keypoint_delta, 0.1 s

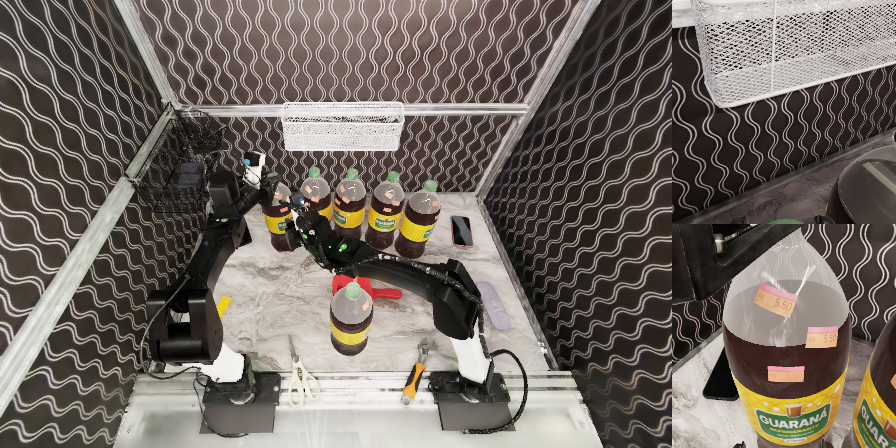R -124 621 511, -53 32 79, 84 7 53, 33. L -183 548 612, 45 14 88, 89 0 -46, 31. Camera 884, 0 78 62, 100 0 0

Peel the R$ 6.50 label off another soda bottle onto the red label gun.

R498501505496500498504501503 L500500500496500502504500498
